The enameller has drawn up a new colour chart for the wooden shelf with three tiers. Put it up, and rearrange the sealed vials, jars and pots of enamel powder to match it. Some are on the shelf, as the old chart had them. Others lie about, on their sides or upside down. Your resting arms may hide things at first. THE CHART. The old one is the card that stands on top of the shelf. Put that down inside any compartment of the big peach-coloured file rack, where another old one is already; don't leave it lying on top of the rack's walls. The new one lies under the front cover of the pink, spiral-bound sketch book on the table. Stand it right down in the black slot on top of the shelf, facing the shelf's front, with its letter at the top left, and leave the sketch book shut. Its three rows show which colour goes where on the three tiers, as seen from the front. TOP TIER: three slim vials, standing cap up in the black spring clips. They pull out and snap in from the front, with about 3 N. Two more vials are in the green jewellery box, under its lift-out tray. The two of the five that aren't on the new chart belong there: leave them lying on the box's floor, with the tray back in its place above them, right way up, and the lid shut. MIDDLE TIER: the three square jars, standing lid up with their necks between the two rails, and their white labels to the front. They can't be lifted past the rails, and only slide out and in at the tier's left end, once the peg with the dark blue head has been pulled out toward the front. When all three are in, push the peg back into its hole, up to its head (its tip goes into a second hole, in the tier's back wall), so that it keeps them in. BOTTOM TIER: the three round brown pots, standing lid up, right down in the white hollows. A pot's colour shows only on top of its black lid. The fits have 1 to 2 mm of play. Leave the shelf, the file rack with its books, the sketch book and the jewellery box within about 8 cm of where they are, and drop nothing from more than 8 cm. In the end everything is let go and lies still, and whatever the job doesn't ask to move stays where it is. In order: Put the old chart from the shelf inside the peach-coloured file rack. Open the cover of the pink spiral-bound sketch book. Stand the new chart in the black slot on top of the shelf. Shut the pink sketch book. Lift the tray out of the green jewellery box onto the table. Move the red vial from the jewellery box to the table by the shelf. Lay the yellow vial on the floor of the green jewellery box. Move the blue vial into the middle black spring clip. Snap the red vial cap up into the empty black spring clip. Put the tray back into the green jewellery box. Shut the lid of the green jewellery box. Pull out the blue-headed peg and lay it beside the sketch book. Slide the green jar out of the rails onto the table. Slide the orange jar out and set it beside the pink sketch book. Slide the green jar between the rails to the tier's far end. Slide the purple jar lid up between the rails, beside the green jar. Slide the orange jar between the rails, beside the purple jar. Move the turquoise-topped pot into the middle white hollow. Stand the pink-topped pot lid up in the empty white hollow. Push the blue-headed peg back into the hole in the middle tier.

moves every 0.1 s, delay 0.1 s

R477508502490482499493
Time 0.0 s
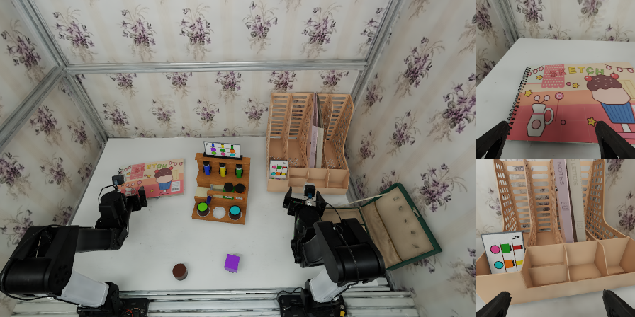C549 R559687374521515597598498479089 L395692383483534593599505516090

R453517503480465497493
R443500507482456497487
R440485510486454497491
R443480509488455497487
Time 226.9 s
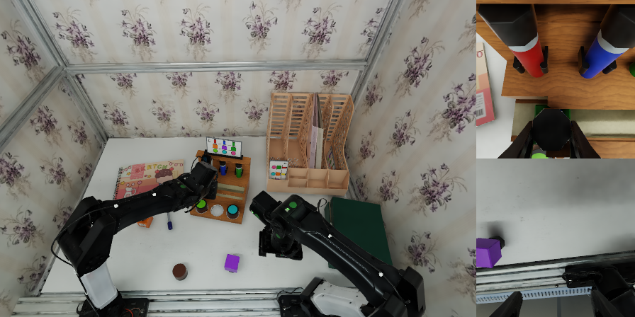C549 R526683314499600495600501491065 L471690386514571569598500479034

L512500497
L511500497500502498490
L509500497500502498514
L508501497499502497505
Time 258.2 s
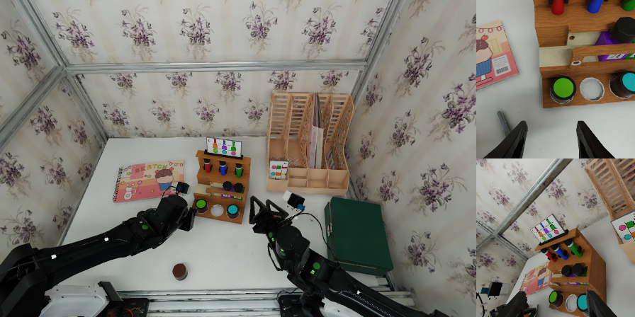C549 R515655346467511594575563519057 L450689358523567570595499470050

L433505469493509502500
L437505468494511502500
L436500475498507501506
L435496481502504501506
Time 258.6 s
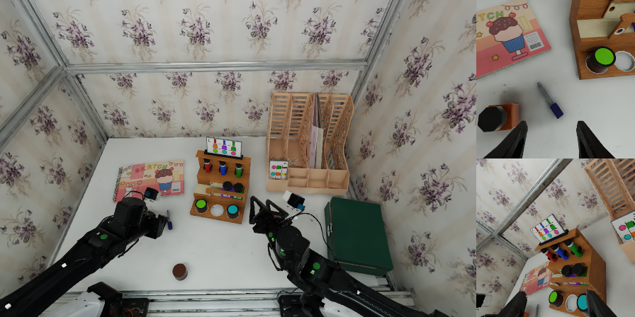C549 R515655346467511594575563519057 L426689351524571566595497469053

L442496496505499501500
L452497507507496502500
L477511509503499502500
L492523509499501502500
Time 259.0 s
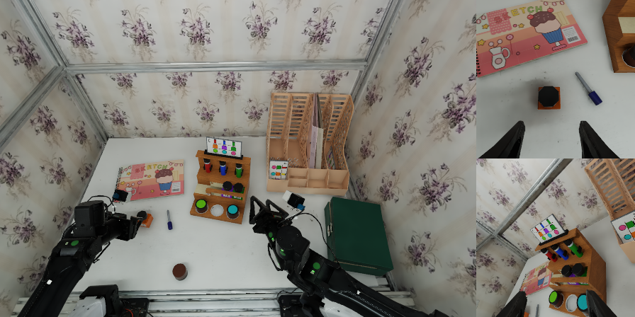C549 R515655346467511594575563519057 L409688351519570569597497476056

L498517507
L498504507504500501500
L496492508508500502500
L496487509509499502500
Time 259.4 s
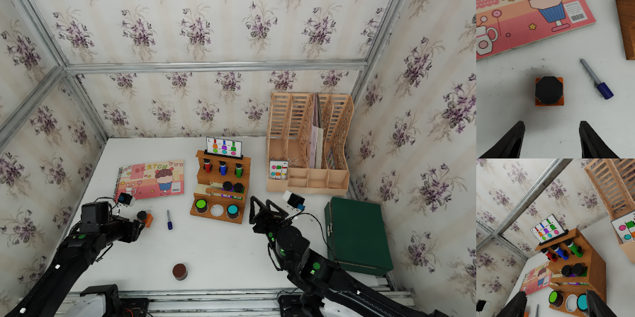C549 R515655346467511594575563519057 L409697351520576562597495475056

L496489507508499502500
L496489506508499501500
L496492505507499501500
L496496503504499501500
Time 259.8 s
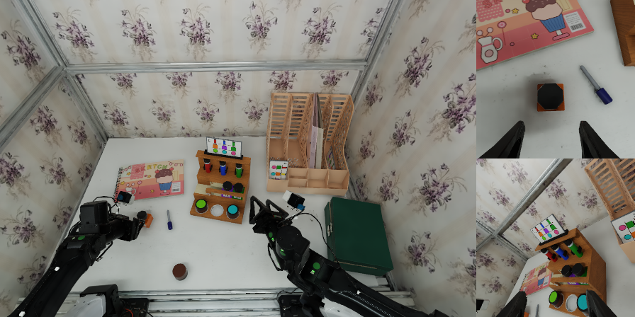C549 R515655346467511594575563519057 L409694352520572567597497475056

L497500501
L498500500
L498501499
L499501499
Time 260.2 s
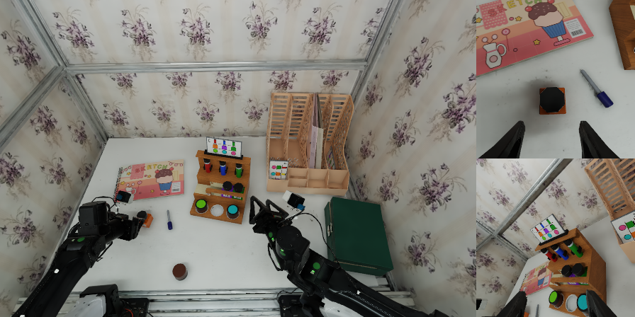C549 R515655346467511594575563519057 L409694353519571568597498475056

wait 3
L499503511503498500500
L499505523507495500500
L501513526505496500500
L503517525503498500500
L504516517500499500500
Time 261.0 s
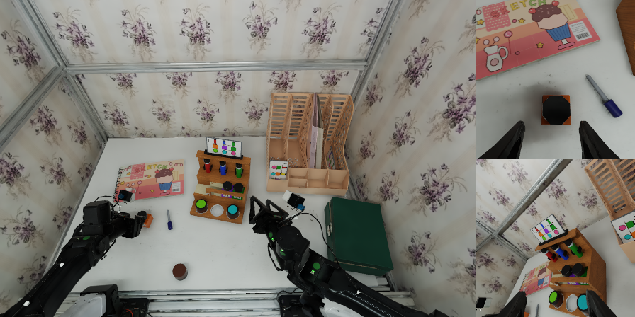C549 R515655346467511594575563519057 L408698357518570569597498477056

L504513511499500500500
L503505508
L503503505
L502500504
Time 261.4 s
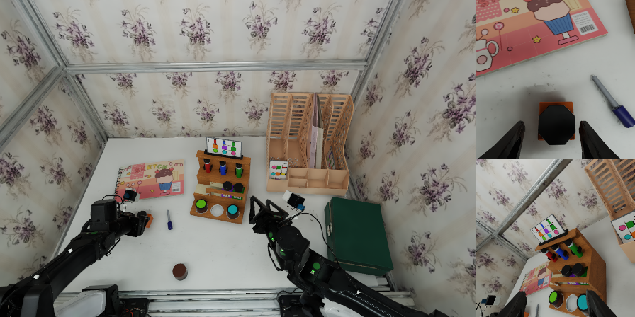C549 R515655346467511594575563519057 L409703359518572567597498477056

L502500503
L502501502
L502501502
L502501501
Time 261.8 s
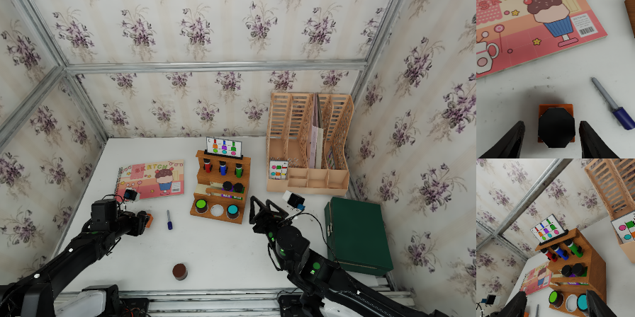C549 R515655346467511594575563519057 L409703360518571568597498476056

hold
L500499501501499500460
L500499501501499500460
L500500501500500500463
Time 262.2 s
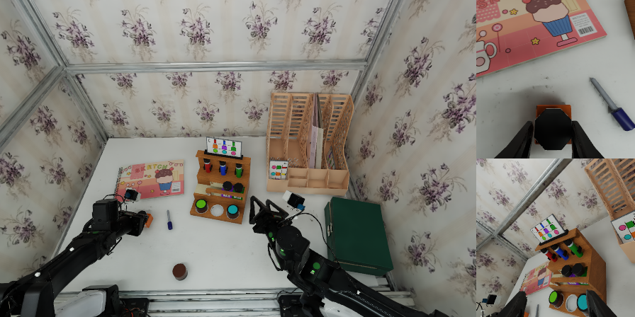C549 R515655346467511594575563519057 L410703360518571568597498477036

L500500500500500500467
L500499500500500500467
L500500500500500500467
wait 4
L499499492495499500490
L499499484490498500490
L500478493493496500490
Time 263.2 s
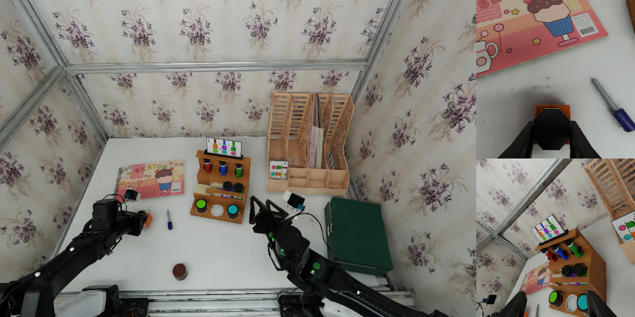C549 R515655346467511594575563519057 L409703359517573567597497478034

L503458505498494500490
L524451524503497500490
L544454537506501500490
L558469537502504500490
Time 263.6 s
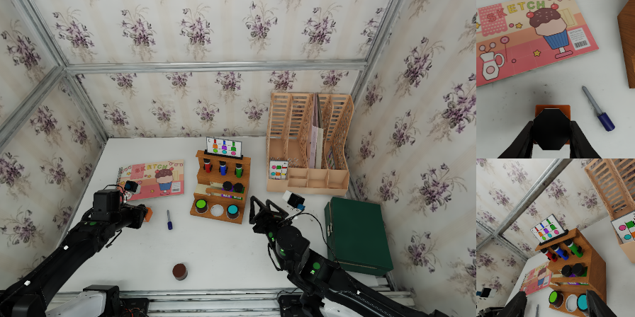C549 R515655346467511594575563519057 L415692363516573567598498478034

L559480534498504501490
L557478534498503502490
L557474536499503501490
L560468542503503499490
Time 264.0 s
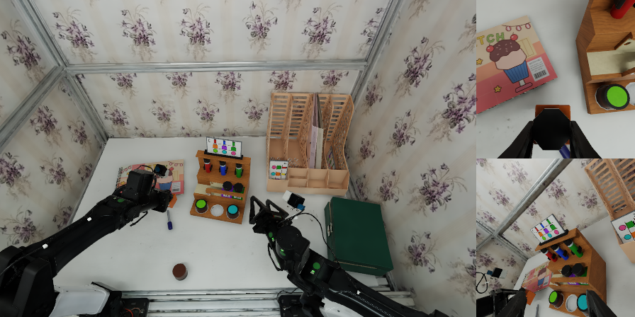C549 R515655346467511594575563519057 L437686374523574563595498468034

L562465546506503498490
L549484538506502498490
L536504528505501498490
L516522511501499501490
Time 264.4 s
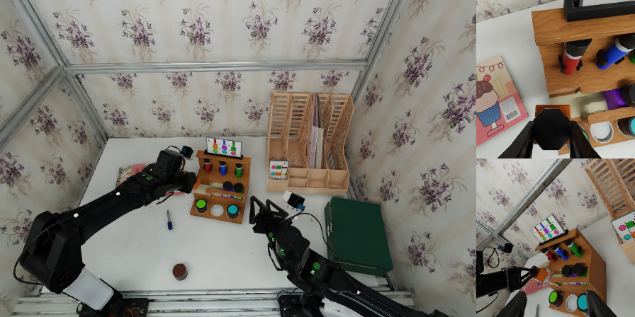C549 R515655346467511594575563519057 L459681387529571564592497461034

L507526504499499502490
L502515501
L501506502
L500499504
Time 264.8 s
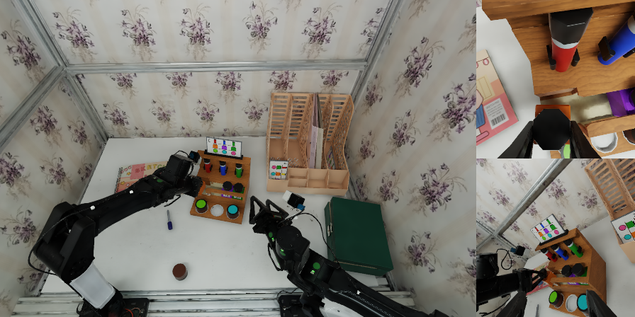C549 R515655346467511594575563519057 L461688386528574562592498461034

L500498505
L500499504
L500499503
L500500502
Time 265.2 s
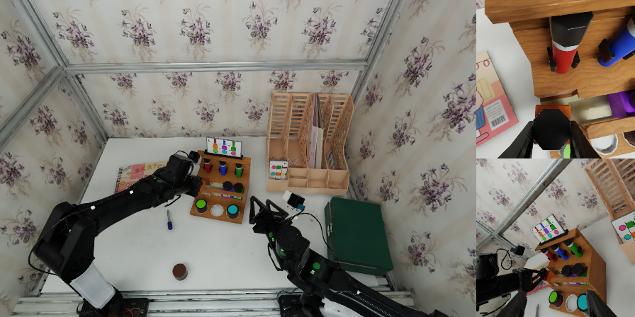C549 R515655346467511594575563519057 L461687387528573563592498461034

hold
hold
hold
hold
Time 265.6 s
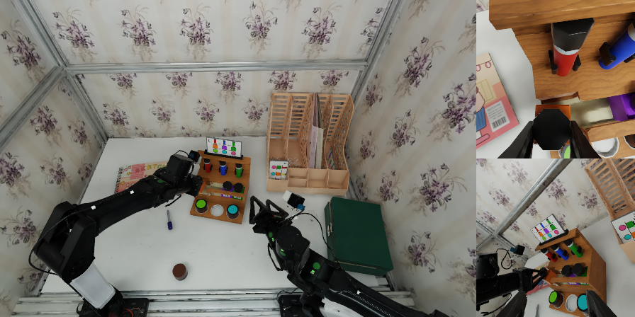C549 R515655346467511594575563519057 L461687388527572564592499462034

hold
L501503501501499500490
L502505502
L505508501
L506508499
L508505497500499501490
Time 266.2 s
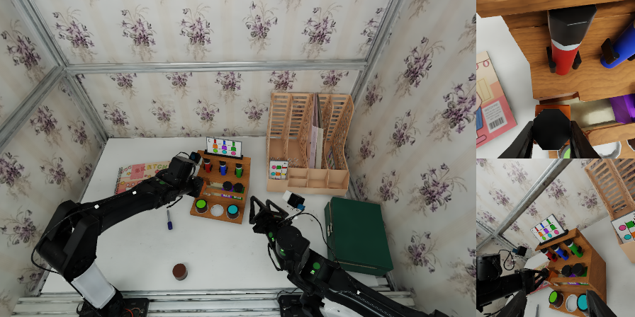C549 R515655346467511594575563519057 L462689387527572564593499462034

L509504495
L511504496498500501490
L513504496
L508504500497499500490
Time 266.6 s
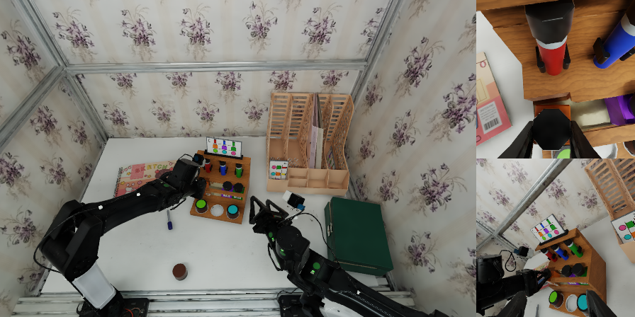C549 R515655346467511594575563519057 L465689387526571566593501463034

L503503503497497500490
L501504502497493501490
L502504500497490501490
L503503497497488502490
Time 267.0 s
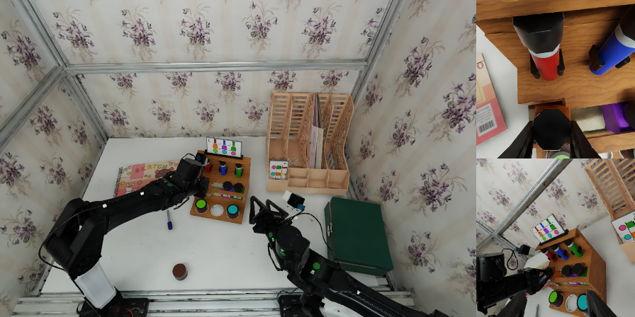C549 R515655346467511594575563519057 L466689388524570567594500466034

L505503495497487501490
L510502495498490500490
L516500495499494499490
L513501496498497499490
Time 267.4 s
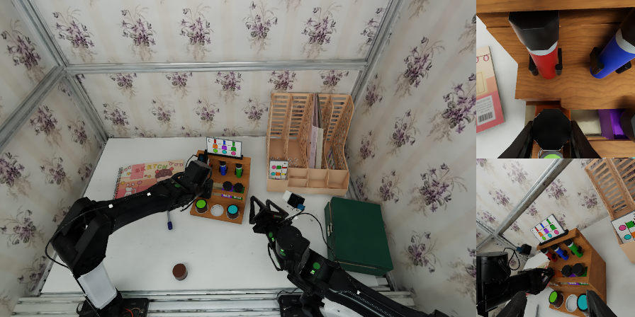C549 R515655346467511594575563519057 L469689386515570569597501477034

L507501498
hold
hold
hold
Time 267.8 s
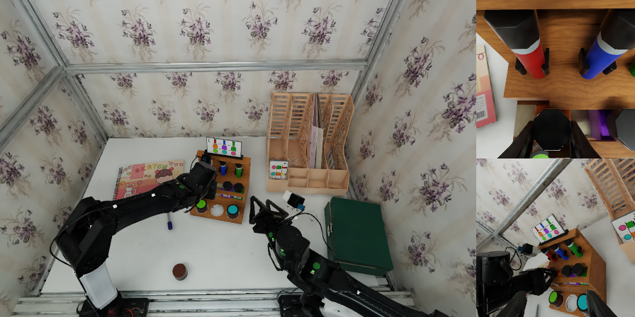C549 R515655346467511594575563519057 L471689386516570570598500478034

L502501499
L504501498498499501490
L507501497
L509501497
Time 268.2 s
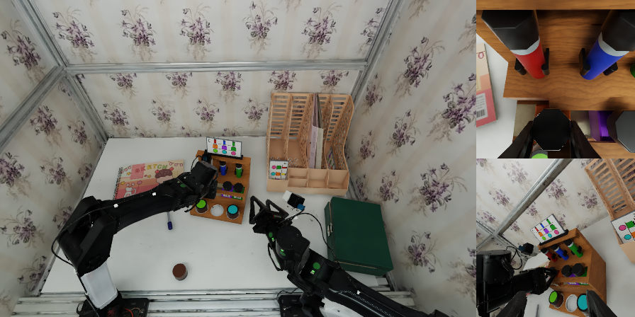C549 R515655346467511594575563519057 L471689386514571569598501479034

L511501496
L510501496
L510501496
L510501497
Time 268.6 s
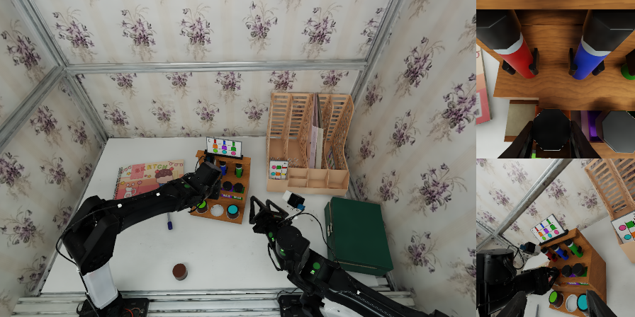C549 R515655346467511594575563519057 L475689385514571569598500479034

L510501497
L510501497
L511501497
L512500497
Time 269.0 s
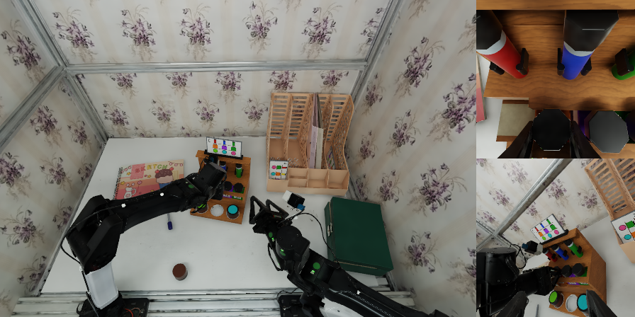C549 R515655346467511594575563519057 L477689385514571569598501480034

L509500497
L506500498
L503501499500501500514
L503500499500501500505
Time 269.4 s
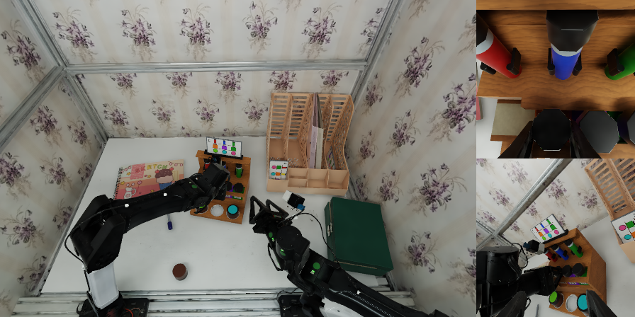C549 R515655346467511594575563519057 L479689384513571569598501480034

L503500499
L505501497499503499500
L504500498
L504500498
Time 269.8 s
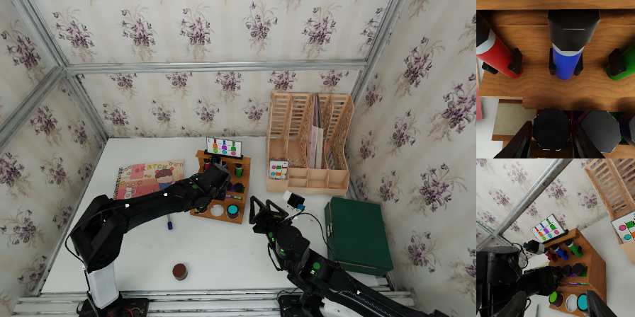C549 R515655346467511594575563519057 L479689384512571569598502480039

L503500499
L503500499
L503500499
L503500499
L503500499
L503500499
L503500499
L503500499
L503500499
L502500499
L502500499
L502500499
